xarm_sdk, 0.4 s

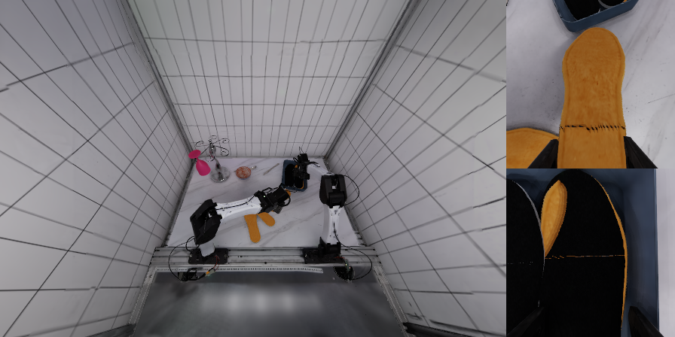R 520 -290 32, 40 -14 -90, -25 -97 4, 73. L 246 -66 136, 46 -34 -82, -59 -81 0, 56. Camera -130 70 888, 64 -1 -76, -1 -100 0
right.set_servo_cartesian([520.2, -289.9, 32.2, 177.7, -25.1, -13.7])
right.set_gripper_position(660)
left.set_servo_cartesian([246.3, -65.8, 136.1, -179.9, -34.9, -36.2])
left.set_gripper_position(510)

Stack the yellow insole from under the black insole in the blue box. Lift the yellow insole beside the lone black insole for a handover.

right.set_servo_cartesian([514.5, -291.1, 21.7, 176.7, -23.8, -13.8])
left.set_servo_cartesian([246.9, -65.3, 136.8, -179.1, -34.9, -36.6])
left.set_gripper_position(142)
